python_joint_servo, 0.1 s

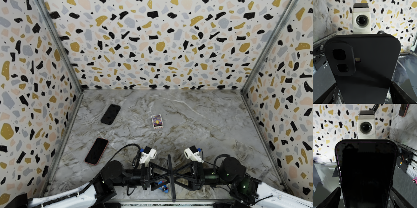R joints 58 39 17 20 -33 91, 71 -20 248, 0 100 -3, -2 -3 -100, 74. L joints -58 46 12 39 33 -93, 71 14 245, -1 -100 7, 0 7 100, 74. Camera -138 62 889, 65 -1 -76, 0 -100 1
right.servo_j([1.012, 0.686, 0.303, 0.345, -0.568, 1.589])
right.gripper.move(0.074)
left.servo_j([-1.005, 0.803, 0.201, 0.682, 0.567, -1.630])
left.gripper.move(0.074)

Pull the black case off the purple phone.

right.servo_j([1.027, 0.732, 0.322, 0.384, -0.568, 1.590])
right.gripper.move(0.073)
left.servo_j([-1.033, 0.825, 0.220, 0.697, 0.536, -1.626])
left.gripper.move(0.060)
